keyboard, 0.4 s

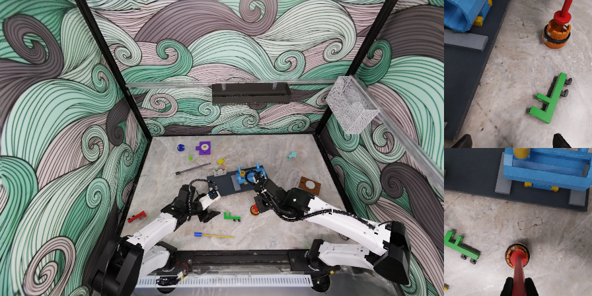R 148 739 329, -21 84 50, 92 1 38, 10. L -52 828 328, 73 61 32, 42 -3 -91, 69. Camera 905, -2 77 64, 100 2 0

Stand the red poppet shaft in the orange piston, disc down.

R> a2 f10 s3 x10
